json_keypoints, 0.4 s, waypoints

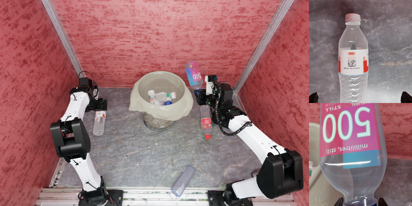R 452 -178 281, 88 31 -37, 27 -95 -18, 31. L 437 391 142, 34 5 -94, 10 -99 -1, 89. Camera -112 55 880, 63 0 -78, 1 -100 0
{"right": {"points": [347.2, -216.2, 325.4, 445.3, -154.1, 285.8, 459.0, -202.7, 276.8]}, "left": {"points": [396.4, 385.2, 254.8, 442.7, 336.5, 141.4, 431.5, 445.0, 142.8]}}

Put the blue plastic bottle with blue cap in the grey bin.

{"right": {"points": [338.0, -178.6, 370.9, 444.2, -125.4, 351.0, 451.2, -144.0, 348.7]}, "left": {"points": [393.4, 393.4, 236.6, 433.5, 341.4, 122.2, 422.4, 450.4, 121.2]}}
